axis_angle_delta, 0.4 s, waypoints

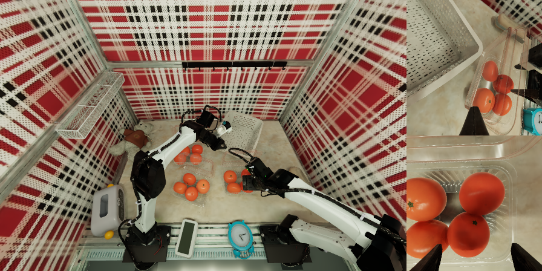R 210 -192 101, 36 1 -93, 1 -100 0, 81. L 359 -56 201, 0 -73 -68, -85 -35 38, 0. Camera -51 54 796, 64 0 -77, -1 -100 0

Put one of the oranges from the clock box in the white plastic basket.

right position: -0.4 1.1 -2.8; rotation: -0.01 1.00 -0.01 6.3; gripper: 8.0
left rotation: 0.57 0.36 -0.74 0.4
